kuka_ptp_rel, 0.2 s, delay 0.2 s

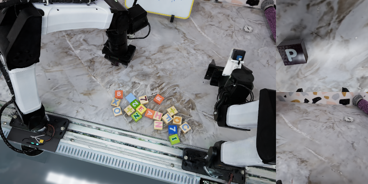R joints 3 86 9 58 5 -3, 347 -300 82, 95 -3 -32, -1 -100 8, 94. L joints -39 111 83 -62 0 -31, 278 80 58, -1 1 -100, -14 -99 -1, 40. Camera -103 -76 697, 40 9 -91, 23 -97 0

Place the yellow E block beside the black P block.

L: PTP_REL {A1 -5.01, A2 -0.57, A3 -0.60, A4 0.27, A5 -0.19, A6 -1.11}
L: GRIP(40.7)
